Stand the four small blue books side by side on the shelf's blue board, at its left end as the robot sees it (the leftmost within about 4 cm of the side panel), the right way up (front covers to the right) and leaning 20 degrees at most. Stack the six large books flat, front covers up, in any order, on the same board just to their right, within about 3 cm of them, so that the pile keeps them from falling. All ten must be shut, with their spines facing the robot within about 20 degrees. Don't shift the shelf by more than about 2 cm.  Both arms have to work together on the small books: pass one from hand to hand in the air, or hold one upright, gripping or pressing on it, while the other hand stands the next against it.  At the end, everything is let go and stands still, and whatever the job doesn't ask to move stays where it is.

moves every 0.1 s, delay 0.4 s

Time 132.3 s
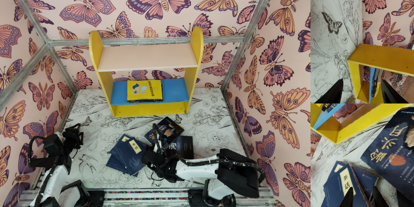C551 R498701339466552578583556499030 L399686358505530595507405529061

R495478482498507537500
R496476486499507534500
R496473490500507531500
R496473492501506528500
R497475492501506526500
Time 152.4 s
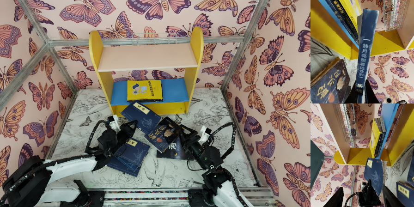C551 R531670346448496586499600504059 L473673362550511586540409488010

R494504484496504499500 L476484509508490523491
R496503490497502499500 L476483508508491523491
R503502497497504499500 L476482508508491523491
R510500503498507500500 L476482508509490523491
R509499503498505500500 L476481508509490523491
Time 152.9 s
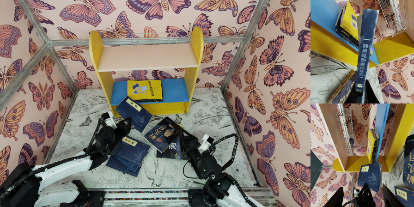C551 R531672339457499590499600500059 L464670365536514592564425486010

R507498503499504500500 L476480507509490523491
R505498502499503500500 L475478507509490523491
R504497501 L476477507509490523491
R503498501 L476478507509490523491
R502499501 L477477507509490522491
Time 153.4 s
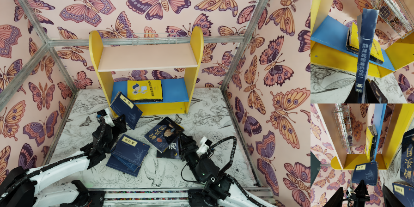C551 R531674338458501591500600499059 L456667367523514596584447488010

L477476507510491521491
L484476505509493514491
L486477505509494513491
L487479504508495512491
L487481504507495511491
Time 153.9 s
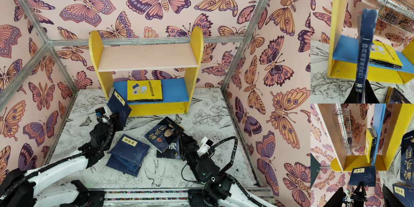C551 R531673338460502592500600498059 L448664369509511599596475494010

L489485503506496509491
L491488502505496506491
L491491503504496504491
L490494503504496503491
L490496503503496503491
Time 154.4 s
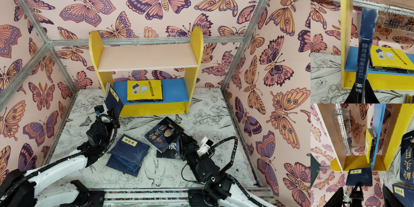C551 R532673338460502592500600498059 L443659371502504600600490498010

L494499502502498502491
L497503502
L499504501
L500505501
L501505501
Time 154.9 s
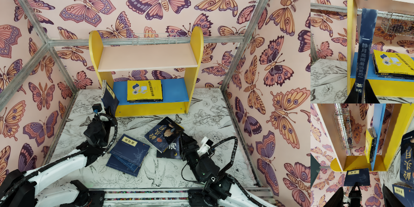C551 R532673338460502592500600498059 L439655372497499600600494503010

L501505501
L501504501
L501502500
hold
hold
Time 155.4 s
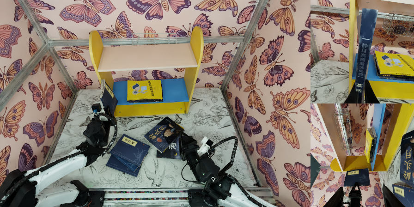C551 R532673338460502592500600498059 L439656372497498600600495503010

L504499514501503500491
L507498529501505500491
L505498541501504500491
L505489545504504499491
L504481545506503497491
L503483545505502498491
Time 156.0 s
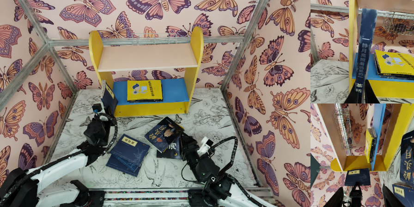C551 R532673338460502592500600498059 L438659375497501600600496503010

L503483545505502498491
L502484544505502498491
L499486544505501498491
L497486544506500498491
L497490531505500498491
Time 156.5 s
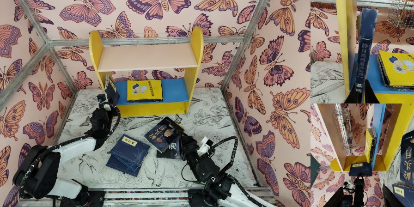C551 R532673338460502592500600498059 L438661394498502600600497502010

L498493518505501498491
L498498507503501499491
L497502505
L497502503
L499501502
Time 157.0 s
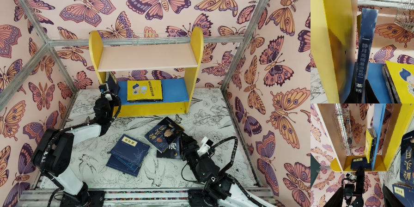C551 R532673338460502592500600498059 L436662408497500600600496503010

L500501501500500500514
L501501501500500500508
L501501501500500500506
L496502501
L497504501
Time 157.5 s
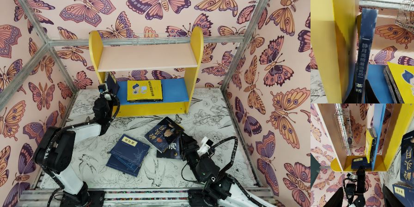C551 R532673338460502592500600498059 L435663409497498600600495502011

L497504501
L497504501
L497504492499497500500
L496504482499496500500
L496504483499497500500
L497497479
L500486479503499499500
L501484477503499499500
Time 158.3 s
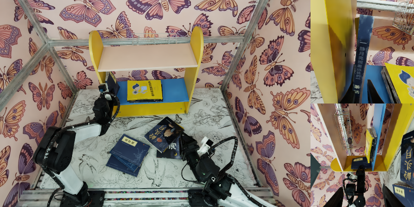C551 R532673338460502592500600498059 L435664408498498600600495502018

L501484483503499498500
L502485485503500499500
L503488486
L504489484
L505488484503501499500
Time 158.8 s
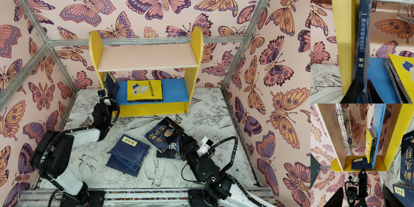C551 R532673338460502592500600498059 L434666402495500600600496505017

L506488485503502499500
L508488485503503499500
L509487488503504499500
L509487490503504499500
L509487493503503499500
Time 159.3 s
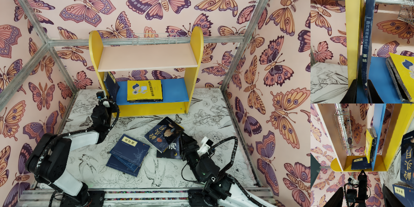C551 R532673338460502592500600498059 L432666399493500600600496507017

L509489493502503499500
L509489493502503499500
L509489493502504499500
L507492495502503499500
L505498497
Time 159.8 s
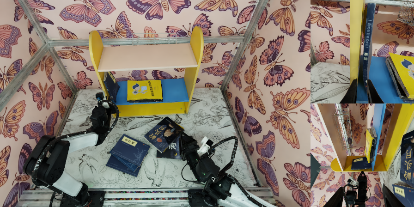C551 R532673338460502592500600498059 L432665397493500600600496507017

L504503499
L503503500
L502501500
hold
hold
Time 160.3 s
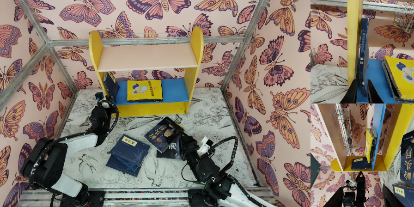C551 R532673338460502592500600498059 L434662395495498600600495505017

hold
hold
L503500486501501506525
L507500471501501512525
L507498466503501514514
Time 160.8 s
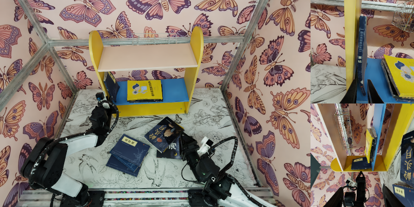C551 R532673338460502592500600498059 L435663395496498600600495504017

L511495470505502517500
L513498477506503519500
L517504480505504522500
L519506481505504523500
L519503482506504523500
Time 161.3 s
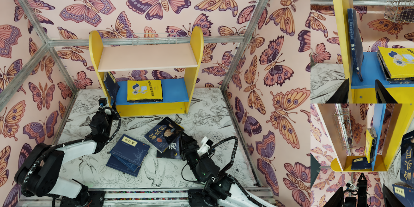C551 R532673338460502592500600498059 L439665386502498600600506498042

L519503482507505523500
L518505483507504523500
L519507484506505523500
L520509484505505523500
L520512485504505524500
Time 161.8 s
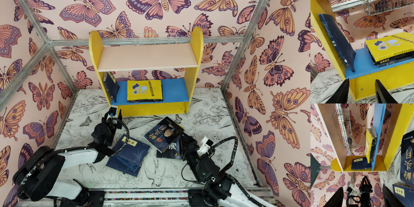C551 R532673338460502592500600498059 L449669377514498599593533487042

L520515485504505524500
L520516485504504525500
L520517485504504525500
L520515485504504524500
L519515485504504524500
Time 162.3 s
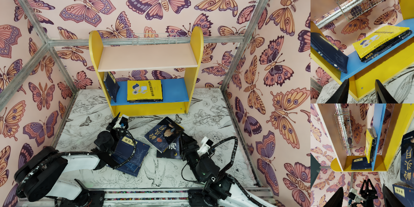C551 R532673338460502592500600498059 L458673369526498596579558480042

L518516485503504524500
L518518485503504524500
L518521486502504525500
L518524486501504527500
L518526486501504527500
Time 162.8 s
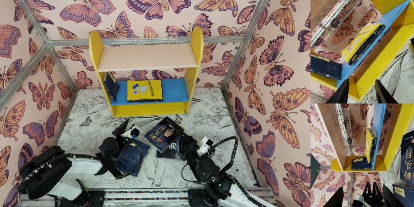C551 R532673338460502592500600498059 L469677361538503593556579475042

L519526486501504527500
L520524486502504526500
L521522487502503526500
L522519488503503525500
L523519490504503523500
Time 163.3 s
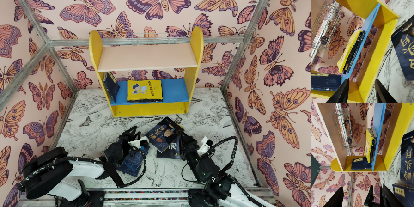C551 R532673338460501592500600498059 L479683353547511588529592473042

L523521489504503521500
L521527490503502518500
L518526492502500514500
L514523496501499510500
L512515499501498506500
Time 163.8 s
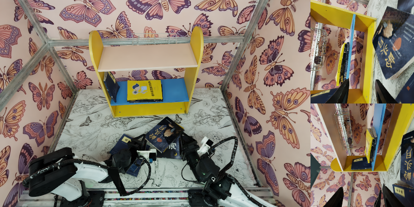C551 R532673338460501592500600498059 L489690345551522583499597475042

L508506502502497502500
L507505502502497501500
L506506502502498501500
L507506502
L508504502
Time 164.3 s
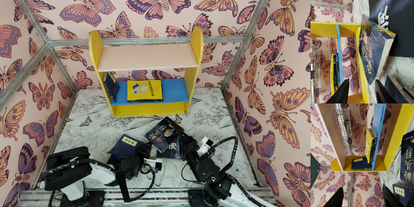C551 R532673338460501592500600498059 L494700340552530580483595475042

L508502502501498499500
L508501502
L507502502
L506503503501498499500
L504502504501497499500
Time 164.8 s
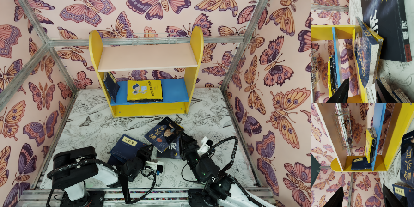C551 R532673338460501592500600498059 L496704339552532579480595475042

L503499505501497498500
L503498506501497498500
L503498505501497498500
L503498505501497498500
L502498505501497498500
